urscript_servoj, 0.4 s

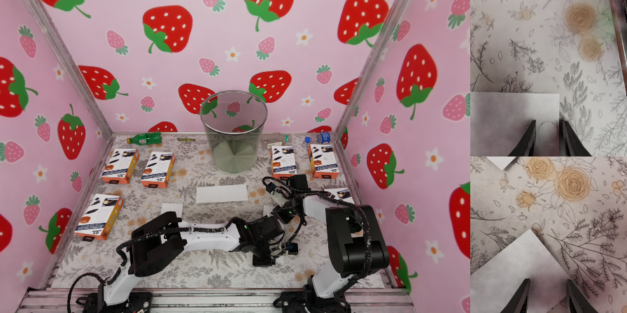R joints 5 94 42 -18 -14 -35, 313 -233 18, 32 28 -90, 68 -74 1, 41. L joints -70 127 87 -23 13 24, 138 -190 16, -6 -50 -87, -99 13 0, 30. Camera -116 -57 885, 63 0 -77, -1 -100 0
servoj([0.0863, 1.6358, 0.7356, -0.3109, -0.2484, -0.6075]) # right
rq_move(145) # right
servoj([-1.2270, 2.2168, 1.5138, -0.3948, 0.2295, 0.4186]) # left
rq_move(175) # left

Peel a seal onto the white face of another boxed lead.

servoj([0.0884, 1.6450, 0.7275, -0.3330, -0.2451, -0.6087]) # right
rq_move(143) # right
servoj([-1.2271, 2.2217, 1.5096, -0.4052, 0.2258, 0.4221]) # left
rq_move(219) # left
